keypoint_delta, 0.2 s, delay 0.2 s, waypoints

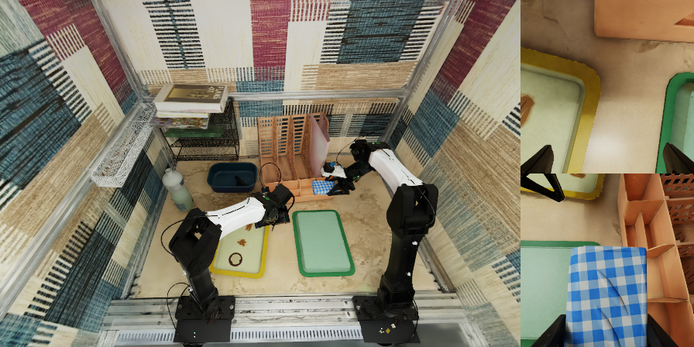R 259 718 558, -67 75 -2, -3 0 100, 59. L 26 796 459, 9 92 37, 98 -15 12, 88. Camera 882, -2 75 67, 100 3 0

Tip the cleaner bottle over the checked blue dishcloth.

R501501500498500542500500461 L462485502480472563472468549
